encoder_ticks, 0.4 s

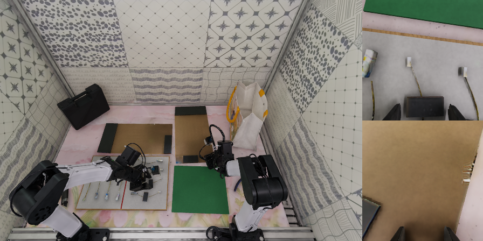R joints 7 98 33 17 -12 -14, 365 -227 15, 62 28 -73, 42 -91 1, 41. L joints -35 92 41 -16 23 44, 221 69 31, 5 -53 -84, -99 -11 1, 50. Camera -116 -79 896, 63 0 -77, 0 -100 0
2128,3159,2425,2238,1913,1883,41,1651,3096,2518,1861,2309,2550,50

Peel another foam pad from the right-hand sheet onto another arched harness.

2129,3167,2426,2211,1918,1880,42,1635,3023,2539,1874,2304,2542,50
